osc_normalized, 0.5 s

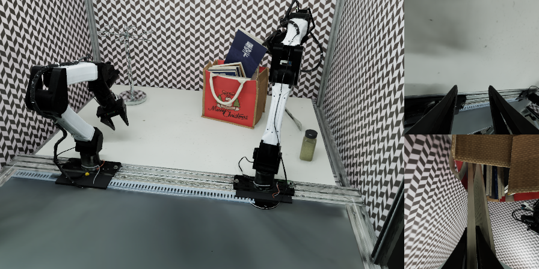R 484 -261 324, 45 76 -46, -89 34 -30, 10. L 158 247 97, 15 -27 -95, 27 -91 31, 50. Camera -891 -226 733, 84 13 -52, 15 -99 1

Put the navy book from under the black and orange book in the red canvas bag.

[0.005, -0.006, -0.012, 0.010, 0.000, 0.001, 1.00, 0.000, 0.000, 0.000, 0.000, 0.000, 0.000, -0.07]
